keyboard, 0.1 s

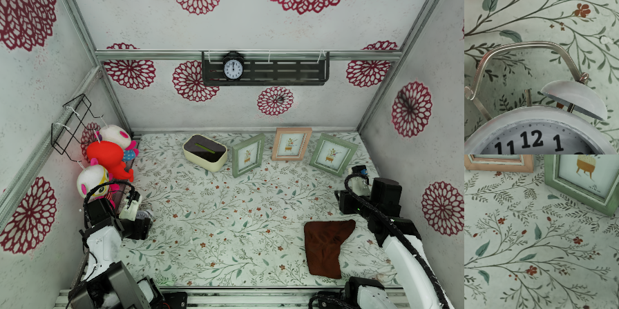R 372 710 422, -9 62 78, 100 4 9, 44. L -334 814 367, 10 83 55, 98 0 -18, 77. Camera 886, 0 77 64, 100 1 0

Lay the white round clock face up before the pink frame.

R> d4 r1 s4 e1 L> d21 w5 e2 x42
